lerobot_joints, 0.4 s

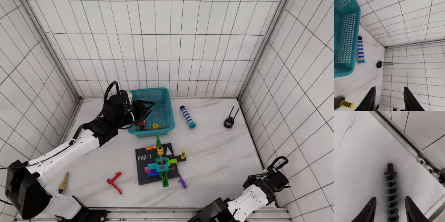R joints -61 48 22 -34 -9 -15, 123 -470 55, 37 -34 -87, -69 -73 -1, 42. L joints -36 84 72 -5 8 -73, 378 10 321, 69 -66 -31, 5 -38 93, 38. Camera -123 -60 886, 65 0 -76, 0 -100 0
{"right_j1.pos": -60.9, "right_j2.pos": 47.8, "right_j3.pos": 21.5, "right_j4.pos": -34.2, "right_j5.pos": -9.2, "right_j6.pos": -14.7, "right_grip.pos": 45, "left_j1.pos": -35.6, "left_j2.pos": 84.3, "left_j3.pos": 72.2, "left_j4.pos": -5.0, "left_j5.pos": 7.6, "left_j6.pos": -73.5, "left_grip.pos": 40}

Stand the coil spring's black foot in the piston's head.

{"right_j1.pos": -61.3, "right_j2.pos": 52.6, "right_j3.pos": 20.1, "right_j4.pos": -28.3, "right_j5.pos": -10.0, "right_j6.pos": -17.5, "right_grip.pos": 46, "left_j1.pos": -35.6, "left_j2.pos": 84.3, "left_j3.pos": 72.2, "left_j4.pos": -5.0, "left_j5.pos": 7.6, "left_j6.pos": -73.5, "left_grip.pos": 40}
